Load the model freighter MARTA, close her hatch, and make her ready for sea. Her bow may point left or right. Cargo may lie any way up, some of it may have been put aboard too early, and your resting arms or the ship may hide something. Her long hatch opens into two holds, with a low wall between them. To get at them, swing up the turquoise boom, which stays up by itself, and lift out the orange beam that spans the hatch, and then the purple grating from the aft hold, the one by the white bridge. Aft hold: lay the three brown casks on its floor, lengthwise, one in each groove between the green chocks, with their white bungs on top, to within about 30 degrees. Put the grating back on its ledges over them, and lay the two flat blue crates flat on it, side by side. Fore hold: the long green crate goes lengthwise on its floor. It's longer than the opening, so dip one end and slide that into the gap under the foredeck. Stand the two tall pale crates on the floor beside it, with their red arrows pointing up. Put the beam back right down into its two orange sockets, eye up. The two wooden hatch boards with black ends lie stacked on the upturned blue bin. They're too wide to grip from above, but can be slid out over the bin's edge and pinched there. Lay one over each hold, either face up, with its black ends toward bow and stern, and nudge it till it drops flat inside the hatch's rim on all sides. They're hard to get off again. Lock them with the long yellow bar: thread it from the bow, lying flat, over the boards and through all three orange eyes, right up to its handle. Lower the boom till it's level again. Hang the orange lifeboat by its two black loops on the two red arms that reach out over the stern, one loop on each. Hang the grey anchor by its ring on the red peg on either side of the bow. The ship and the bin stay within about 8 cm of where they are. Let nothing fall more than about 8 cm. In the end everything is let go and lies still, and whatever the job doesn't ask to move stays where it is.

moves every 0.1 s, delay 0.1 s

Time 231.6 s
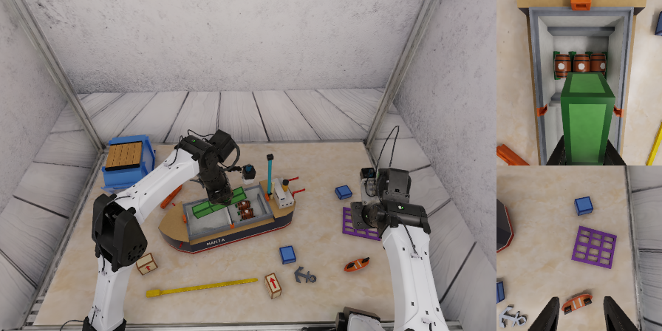C549 R576668351512583554599488498045 L481681371525596509530501404026

hold
hold
hold
hold
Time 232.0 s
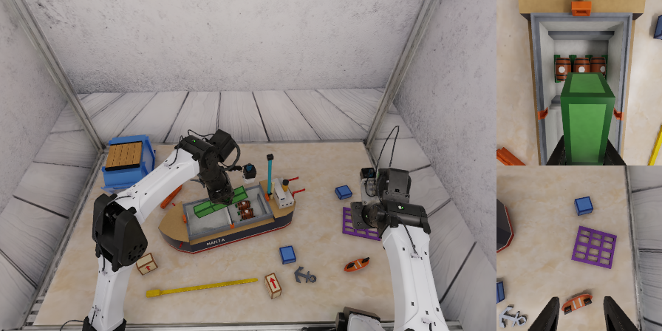C549 R576668351512583554599488498045 L481681372526596509529501404026

L500506503502501496490
L500511506504501492490
L496517503504501491490
L493511501506501491490
L494503501508501490490
